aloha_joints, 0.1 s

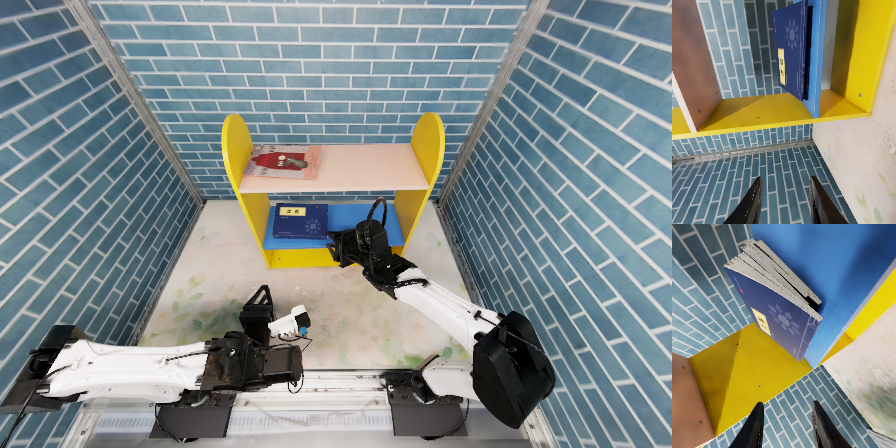R joints 31 80 51 5 -13 108, 353 -49 236, 65 65 -39, -53 2 -85, 33. L joints -85 72 47 -55 -79 15, 181 113 239, 98 4 -17, -18 5 -98, 35. Camera -57 -58 801, 64 -1 -77, -1 -100 1
[-1.490, 1.251, 0.828, -0.952, -1.384, 0.257, 0.38, 0.546, 1.388, 0.898, 0.079, -0.227, 1.879, 0.36]

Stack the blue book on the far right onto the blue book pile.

[-1.490, 1.251, 0.828, -0.952, -1.384, 0.257, 0.38, 0.548, 1.374, 0.884, 0.054, -0.223, 1.875, 0.37]
